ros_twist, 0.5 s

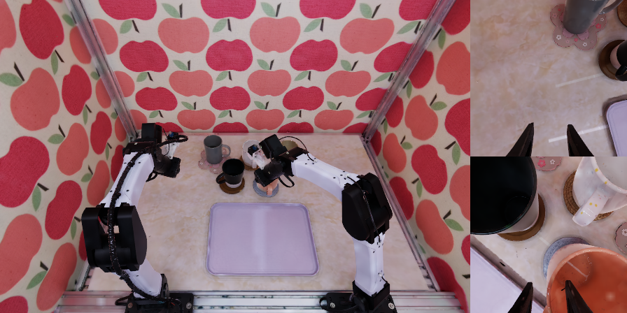R 419 -22 101, 35 29 -89, 63 -78 -1, 34. L 403 300 178, 45 -13 -88, -27 -96 1, 35. Camera -128 77 882, 64 0 -77, 0 -100 0

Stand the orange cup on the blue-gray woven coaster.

right_twist: {linear: {x: 0.005, y: -0.081, z: 0.100}, angular: {x: 0.09, y: -0.15, z: -0.23}}
right_gripper: {position: 0.034}
left_twist: {linear: {x: 0.000, y: 0.000, z: 0.000}, angular: {x: 0.00, y: 0.00, z: 0.00}}
left_gripper: {position: 0.034}
